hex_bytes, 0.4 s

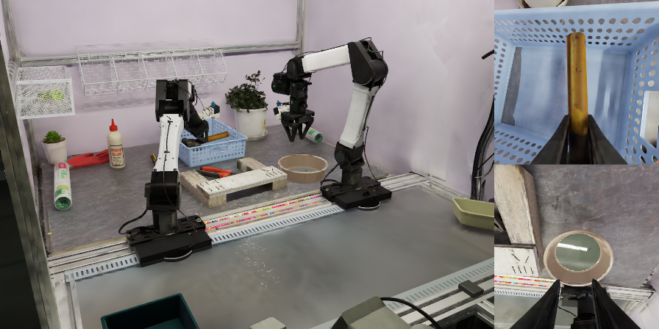R 173 449 1365, 0 100 0, 81 0 59, 45. L -172 508 1527, 31 85 42, 62 15 -77, 26. Camera 587, 0 38 93, 100 0 0

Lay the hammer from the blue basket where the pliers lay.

80080080080080080085287B7C776780E806802FFF
